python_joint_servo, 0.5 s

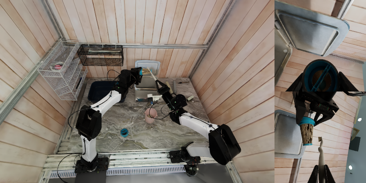R joints 22 76 38 55 -4 -111, 386 -137 339, 86 42 28, -40 22 89, 9. L joints -32 113 94 15 9 -106, 512 -42 318, 76 -65 -7, 23 16 96, 56. Camera -92 52 865, 61 -8 -79, -9 -100 3
right.servo_j([0.389, 1.331, 0.669, 0.965, -0.066, -1.943])
right.gripper.move(0.009)
left.servo_j([-0.558, 1.976, 1.645, 0.266, 0.152, -1.844])
left.gripper.move(0.056)

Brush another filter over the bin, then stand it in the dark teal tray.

right.servo_j([0.406, 1.329, 0.660, 0.890, -0.040, -2.017])
right.gripper.move(0.000)
left.servo_j([-0.591, 1.974, 1.649, 0.279, 0.170, -1.929])
left.gripper.move(0.015)
